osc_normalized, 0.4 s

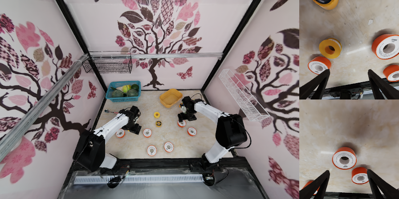R 311 -236 68, 0 0 -100, 12 -99 0, 87. L 227 201 74, -1 0 -100, -34 -94 0, 88. Camera -57 63 797, 64 0 -77, -1 -100 -1

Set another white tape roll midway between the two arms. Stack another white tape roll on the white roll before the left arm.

[0.009, 0.011, -0.079, 0.007, 0.006, 0.004, -0.99, 0.005, -0.538, -0.068, 0.014, -0.008, -0.230, -1.00]
